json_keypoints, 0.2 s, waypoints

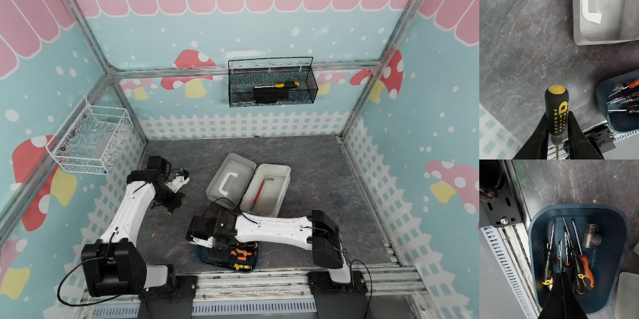R 102 117 109, 4 17 -99, 98 -21 0, 2. L 267 290 145, 17 -11 -98, -52 -85 1, 26. Camera -109 42 890, 62 -1 -79, -3 -100 -1
{"right": {"points": [97.5, 96.9, 227.6, 91.2, 119.2, 109.3, 112.6, 114.6, 109.3]}, "left": {"points": [246.7, 303.2, 262.4, 255.4, 270.1, 145.1, 279.5, 309.8, 144.9]}}

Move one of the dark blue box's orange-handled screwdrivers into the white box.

{"right": {"points": [97.3, 95.6, 235.7, 92.2, 120.1, 117.9, 111.7, 115.8, 117.9]}, "left": {"points": [246.6, 303.0, 262.4, 262.3, 281.2, 145.0, 272.7, 298.3, 145.0]}}
